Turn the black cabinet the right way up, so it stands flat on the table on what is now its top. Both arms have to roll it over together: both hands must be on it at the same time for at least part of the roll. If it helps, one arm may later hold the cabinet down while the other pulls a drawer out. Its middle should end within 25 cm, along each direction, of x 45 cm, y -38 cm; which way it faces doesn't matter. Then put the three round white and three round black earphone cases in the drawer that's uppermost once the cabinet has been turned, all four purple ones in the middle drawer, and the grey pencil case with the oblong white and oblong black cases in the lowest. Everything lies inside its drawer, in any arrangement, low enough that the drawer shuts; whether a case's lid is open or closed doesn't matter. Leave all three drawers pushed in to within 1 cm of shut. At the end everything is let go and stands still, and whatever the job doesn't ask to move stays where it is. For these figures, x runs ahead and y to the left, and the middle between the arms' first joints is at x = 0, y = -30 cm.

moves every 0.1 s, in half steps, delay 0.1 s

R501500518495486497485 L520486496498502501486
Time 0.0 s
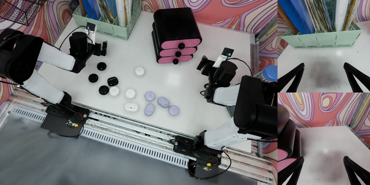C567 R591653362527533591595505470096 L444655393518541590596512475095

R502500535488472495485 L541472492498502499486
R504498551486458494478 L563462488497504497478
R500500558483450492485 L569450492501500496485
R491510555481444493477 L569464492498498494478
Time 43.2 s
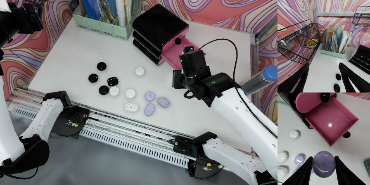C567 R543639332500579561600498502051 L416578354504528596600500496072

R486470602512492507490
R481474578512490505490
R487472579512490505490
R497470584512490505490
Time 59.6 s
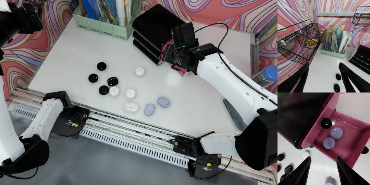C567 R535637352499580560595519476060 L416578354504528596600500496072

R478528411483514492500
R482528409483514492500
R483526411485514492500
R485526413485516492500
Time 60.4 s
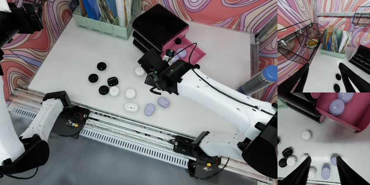C567 R519645325505588548595511470060 L416578354504528596600500496072

R492532417484516488500
R495536420484516488500
R500538427485516486500
R506528442488514487500
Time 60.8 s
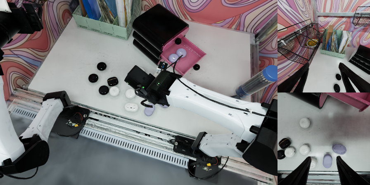C567 R513649315507590543594509467060 L416578354504528596600500496072

R512528455490514486500
R515526464492512488500
R513526467492510488500
R514524471492508488500
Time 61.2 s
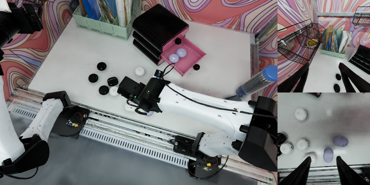C567 R510652309509591539593507463060 L416578354504528596600500496072

R517522474492506488500
R520520477492504488500
R522520481493504490500
R525526484492504488500
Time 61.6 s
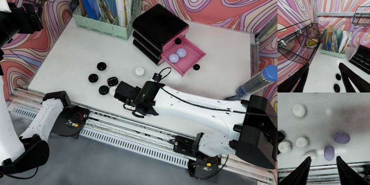C567 R509654306510592538592506461060 L416578354504528596600500496072

R525530486492502488500
R521526488493502490500
R519518488493500492500
R518512489496500493500
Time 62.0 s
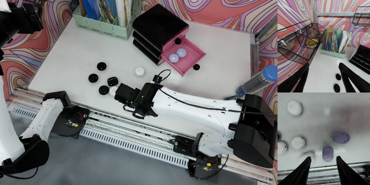C567 R510657306512592538592504460060 L416578354504528596600500496072

R518510489495500491500
R519510488493500492500
R518508491495500491500
R518508491495500491500
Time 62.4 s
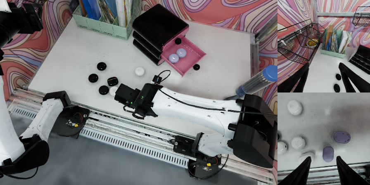C567 R510657306512592538592504460060 L416578354504528596600500496072

R516508491496500493500
R513506494496500495500
R507502496
hold
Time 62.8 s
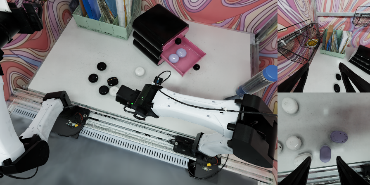C567 R512658305515592536592500460060 L416578354504528596600500496072

hold
hold
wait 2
R496526495500504500500
R495550489500508500500
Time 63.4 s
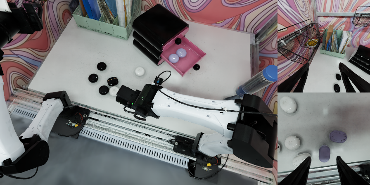C567 R512658304516592535592500460060 L416578354504528596600500496072

R495570489500506500500
R492572494501504504500
R487554504505504509500
R481540508505502511500
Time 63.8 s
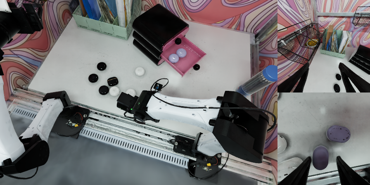C567 R514669302520592533591495458060 L416578354504528596600500496072

R481526508505502511500
R483520507504502507500
R487514506504500505469
R490510503504500505469
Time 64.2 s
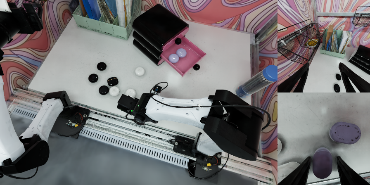C567 R513673302518592534590498457053 L416578354504528596600500496072

R494504502503500503484
R496504501503500503488
R502456508501502504475
R509408516503504503475
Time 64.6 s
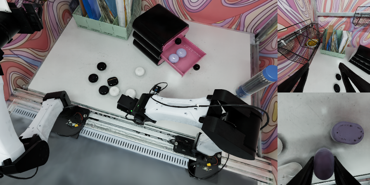C567 R512673303518592534590499457041 L416578354504528596600500496072

R519370538503510503475
R526350559506514507490
R545358568502516501490
R559374566498514494490
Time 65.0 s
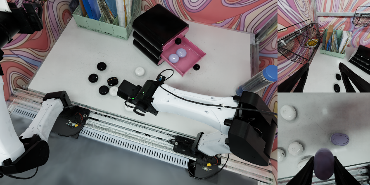C567 R513656310515592535587505450041 L416578354504528596600500496072

R567388572498512492490
R570396577498510494490
R571424573496508495490
R567448566496504495490
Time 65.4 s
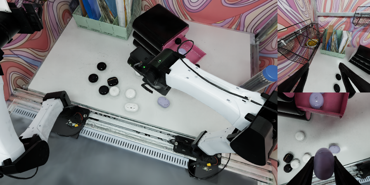C567 R523639324519592535580506440041 L416578354504528596600500496072

R559468560494502495490
R537480541
R535482548500498500490
R539486555502500501490
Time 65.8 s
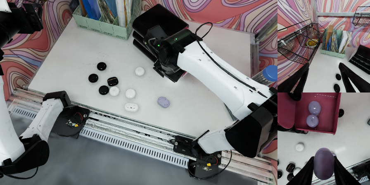C567 R532635332523592531576503435041 L416578354504528596600500496072

R550486571503504503490
R536486560505502503490
R533486563507500504490
R534488567507500504490
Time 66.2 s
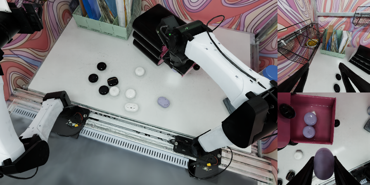C567 R541635339525593528573501432041 L416578354504528596600500496072

R544490581510504505490
R537490568509504504490
R536490567509502504490
R537488570509502504490
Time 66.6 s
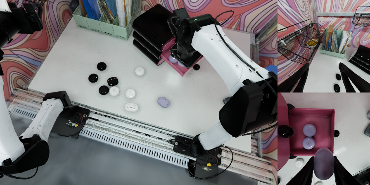C567 R549637348526593526569501428041 L416578354504528596600500496072

R545488585509504504490
R539490570509504504490
R539494568509502504490
R540496567509502504490
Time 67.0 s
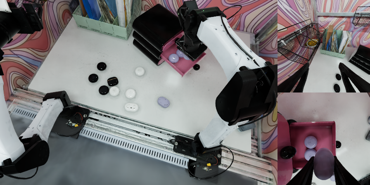C567 R556638356526593525566502425041 L416578354504528596600500496072

R543494575511502503490
R546510572511502501490
R537522562509498502490
R521516550509496502490
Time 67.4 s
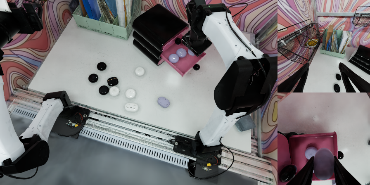C567 R563641364526593525563503422041 L416578354504528596600500496072

R510520541511496501490
R503518532511496501490
R502522527511496501490
R502524520508496500490
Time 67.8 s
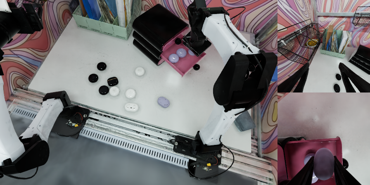C567 R565645367526593526563504423041 L416578354504528596600500496072

R502522520508496500490
R502516520508496500490
R502514520506496500490
R502514520506498500490
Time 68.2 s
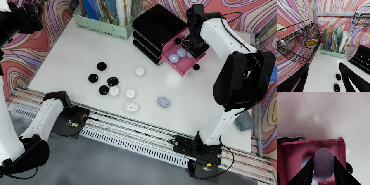C567 R564649368526593526564504423041 L416578354504528596600500496072

R501516518506498500490
R503516516
R502510514
R503504516506498500490
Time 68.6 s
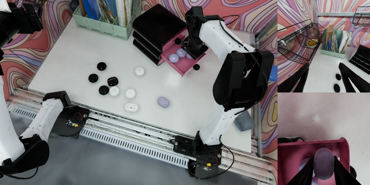C567 R564652368526593526564504423041 L416578354504528596600500496072

R503500516506498500490
R502498514
R502498514
R502498514
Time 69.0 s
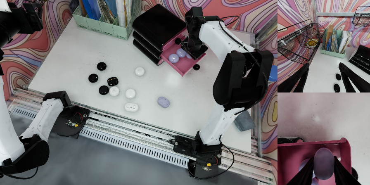C567 R564652368526593527564505423041 L416578354504528596600500496072

R503498512
R502500508
R504500505
hold
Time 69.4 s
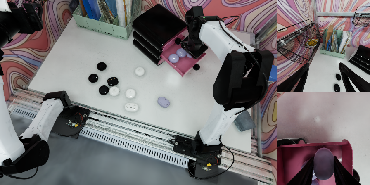C567 R565652370525592529564507424041 L416578354504528596600500496072

hold
hold
hold
hold
R500498500500500500514
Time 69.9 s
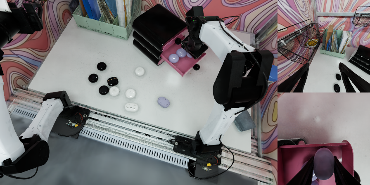C567 R565652370525592529565506424041 L416578354504528596600500496072

R500500500500500500509
R500498500500500500507
hold
hold
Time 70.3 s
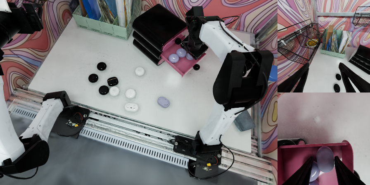C567 R565652370525592529565506424050 L416578354504528596600500496072

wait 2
R500484500
R499468498
R499448498
R499432496
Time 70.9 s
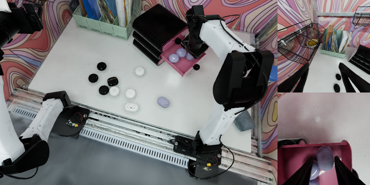C567 R565650370525592529565506424050 L416578354504528596600500496072

R490424480498492501500
R481420462494482502500
R467438443492468502500
R458442435497456503500
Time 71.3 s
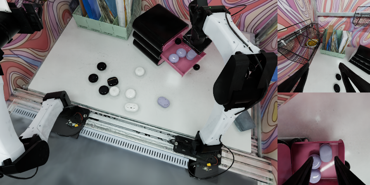C567 R564643369524593528567505426050 L416578354504528596600500496072

R449454432499448504500
R444470431499444504500
R446482437499444504500
R445486441501444504500
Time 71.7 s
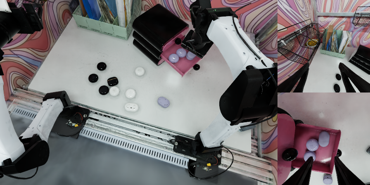C567 R558638359516594530582505443050 L416578354504528596600500496072

R444486445506442505500
R445484447508442506500
R447486447510442505500
R448486449510442505500
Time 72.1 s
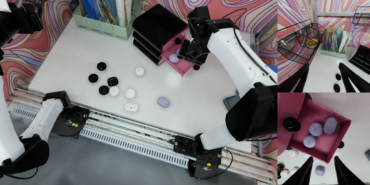C567 R552638349506595531594505467050 L416578354504528596600500496072

R448492449510442505505
R448496449512442505505
R449500446512442505505
R451502446514442506500
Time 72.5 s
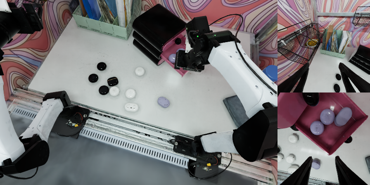C567 R546639340496594533600506493054 L416578354504528596600500496072

R452504449514442506500
R452508449516442506500
R454510451517442508500
R454514451517442508500
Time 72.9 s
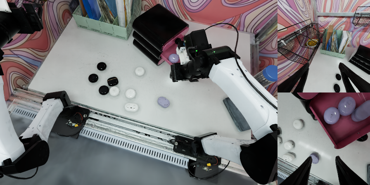C567 R540643331486593533598507520056 L416578354504528596600500496072

R457514452519442507505
R455516453521440508505
R457518452521440508500
R457520454521442508500
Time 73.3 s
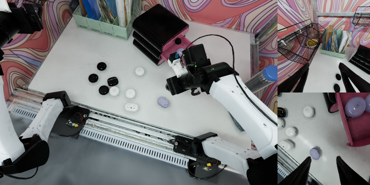C567 R536648322476592532589507545060 L416578354504528596600500496072

R459520458522444510500
R460518462522448510500
R464512471519456509500
R467506478517462510500
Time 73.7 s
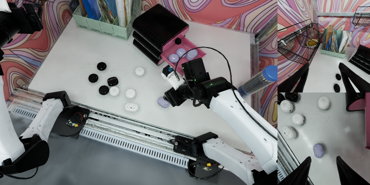C567 R533653315467589531575505566060 L416578354504528596600500496072

R471506486515468510500
R476508488513472509500
R478506488513476509500
R481504493511482509500
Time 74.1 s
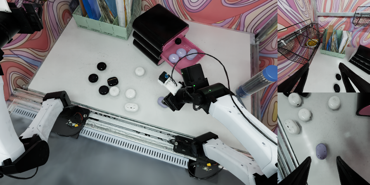C567 R531656313463588530565502576060 L416578354504528596600500496072

R482506495509486510500
R484506496509488508500
R484506496507490508500
R484502496507492508500
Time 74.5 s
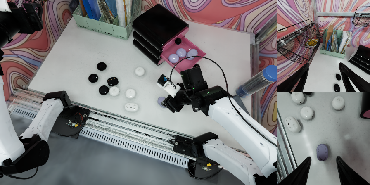C567 R530658312460587530561500579060 L416578354504528596600500496072

R485496498504494507500
R487494498504494507500
R487494498502496508500
R489494497502496508500
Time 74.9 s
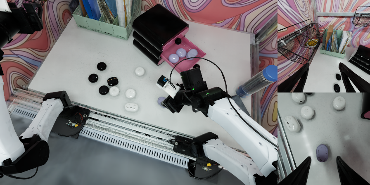C567 R530659312460586530560500580060 L416578354504528596600500496072

R486494496502496508500
R491496496502496506500
R493496496
R495498497
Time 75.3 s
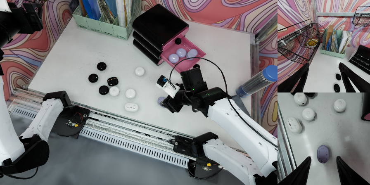C567 R529659312458585530559501580060 L416578354504528596600500496072

hold
hold
hold
hold
